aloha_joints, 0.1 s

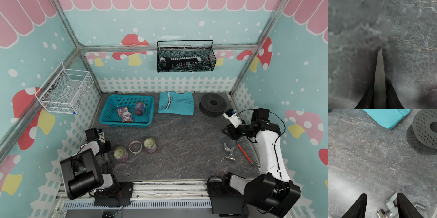R joints -22 66 61 -62 -32 -51, 265 -316 208, 50 36 -79, 57 -82 -1, 41. L joints 27 79 30 -21 4 10, 235 411 14, 33 10 -94, 29 -96 0, 19. Camera -118 42 881, 62 -1 -79, -1 -100 1
[0.464, 1.371, 0.515, -0.363, 0.065, 0.171, 0.20, -0.377, 1.158, 1.059, -1.077, -0.560, -0.896, 0.43]

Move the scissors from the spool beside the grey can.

[0.462, 1.370, 0.510, -0.359, 0.064, 0.170, 0.41, -0.377, 1.158, 1.059, -1.077, -0.560, -0.896, 0.44]
